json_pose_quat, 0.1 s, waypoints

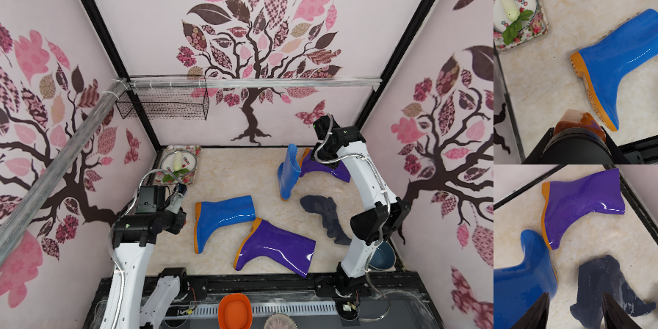R 403 -264 269, 41 -22 -88, -52 -85 -3, 53. L 192 297 228, 52 -6 -85, -34 -93 -15, 43. Camera -123 60 882, 64 -1 -77, -2 -100 0
{"right": {"position": [0.403, -0.264, 0.269], "rotation": [0.052, 0.933, -0.268, 0.234], "gripper": 0.053}, "left": {"position": [0.192, 0.297, 0.228], "rotation": [0.025, -0.943, 0.188, -0.273], "gripper": 0.043}}

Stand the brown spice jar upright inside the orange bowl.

{"right": {"position": [0.462, -0.286, 0.219], "rotation": [0.043, 0.917, -0.352, 0.183]}, "left": {"position": [0.130, 0.218, 0.228], "rotation": [-0.063, -0.889, 0.351, -0.288], "gripper": 0.000}}
